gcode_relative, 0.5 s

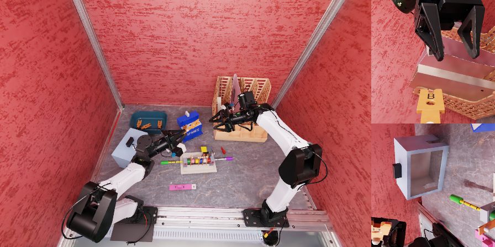R 364 -57 263, 7 85 -52, -7 -51 -86, 50. L 292 92 280, 53 -84 10, -31 -30 -90, 15. Camera -135 86 872, 63 0 -77, 2 -100 2

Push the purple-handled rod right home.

T1 G91 G1 X-25.0 Y-20.1 Z-26.7 A-14.3 B-10.9 C12.4 S49.8
T2 G91 G1 X-6.9 Y-12.0 Z22.7 A10.6 B17.0 C6.5 S0.0
